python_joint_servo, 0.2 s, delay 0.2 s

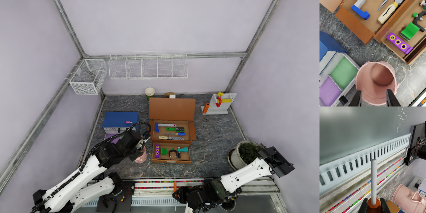R joints 110 62 22 -9 17 -74, -47 -25 67, 6 70 -71, 4 71 70, 14. L joints -47 49 55 -65 -13 10, 167 173 202, 49 -24 -84, -74 -62 -26, 30. Camera -115 52 888, 63 0 -77, -1 -100 -1
right.servo_j([1.914, 1.081, 0.391, -0.152, 0.295, -1.285])
right.gripper.move(0.014)
left.servo_j([-0.825, 0.847, 0.959, -1.128, -0.224, 0.173])
left.gripper.move(0.030)

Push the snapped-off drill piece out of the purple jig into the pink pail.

right.gripper.move(0.000)
left.servo_j([-0.881, 0.918, 0.981, -1.129, -0.250, 0.472])
left.gripper.move(0.029)
